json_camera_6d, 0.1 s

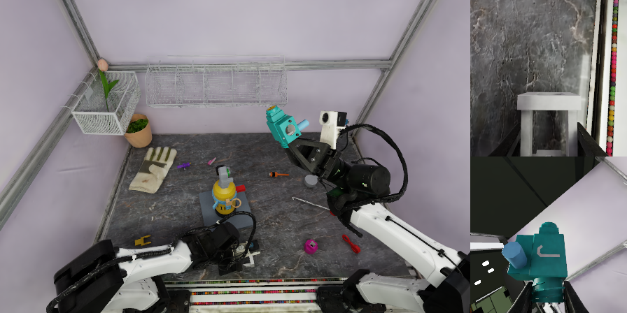R 113 -29 485, -82 -43 -38, -30 -24 92, 33. L 19 348 785, 56 43 71, 17 78 -61, 49. Camera 878, 0 -63 -77
{"right": {"position": [0.113, -0.029, 0.485], "rotation": [0.486, -0.871, -0.071, -0.305, -0.244, 0.921], "gripper": 0.033}, "left": {"position": [0.019, 0.348, 0.785], "rotation": [0.812, -0.461, -0.357, 0.173, 0.776, -0.607], "gripper": 0.049}}

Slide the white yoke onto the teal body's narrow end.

{"right": {"position": [0.113, -0.029, 0.485], "rotation": [0.486, -0.871, -0.070, -0.305, -0.244, 0.921], "gripper": 0.000}, "left": {"position": [0.020, 0.344, 0.779], "rotation": [0.812, -0.462, -0.357, 0.168, 0.771, -0.615], "gripper": 0.006}}
